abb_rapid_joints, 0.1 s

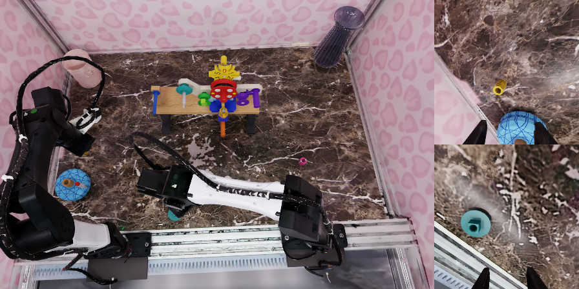R joints 73 117 99 -68 2 29, 120 85 96, 2 5 -100, 70 -71 -2, 37. L joints 17 92 71 -57 -6 51, 307 412 115, 14 15 -98, -54 -82 -21, 45. Camera 5 -2 879, 34 -1 -94, -4 -100 0
T_ROB_R: MoveAbsJ [73.3,117.0,98.8,-67.8,2.0,28.6], vmax, fine, tool0;
T_ROB_R: g_MoveTo 36.6;
T_ROB_L: MoveAbsJ [16.9,91.9,70.5,-57.5,-6.5,50.8], vmax, fine, tool0;
T_ROB_L: g_MoveTo 44.7;

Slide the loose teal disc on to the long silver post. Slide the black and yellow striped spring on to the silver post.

T_ROB_R: MoveAbsJ [75.3,123.0,104.5,-70.9,1.8,31.6], vmax, fine, tool0;
T_ROB_R: g_MoveTo 35.8;
T_ROB_L: MoveAbsJ [20.6,99.9,75.5,-61.1,-3.7,54.4], vmax, fine, tool0;
T_ROB_L: g_MoveTo 44.8;
